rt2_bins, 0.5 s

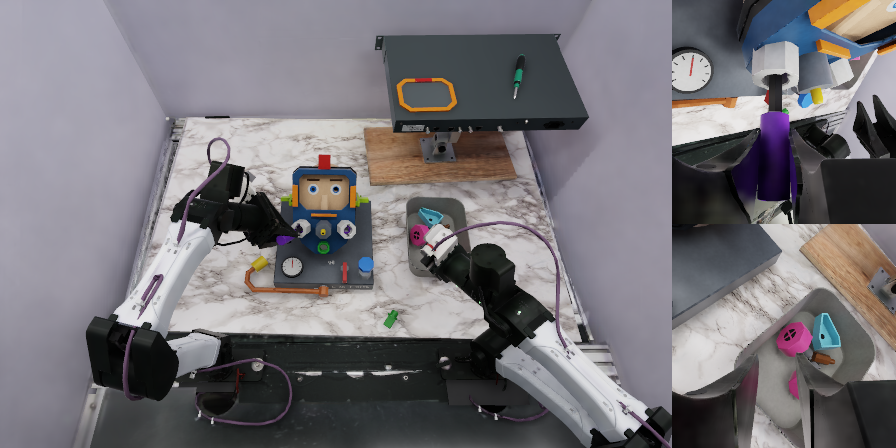R 219 -177 169, 78 52 -35, 62 -67 41, 30. L 245 144 195, 35 -56 -75, 33 -68 66, 22. Camera -164 42 956, 49 -1 -87, -1 -100 1

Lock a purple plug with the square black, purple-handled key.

0 128 128 128 128 128 128 164 133 125 123 128 128 128 230
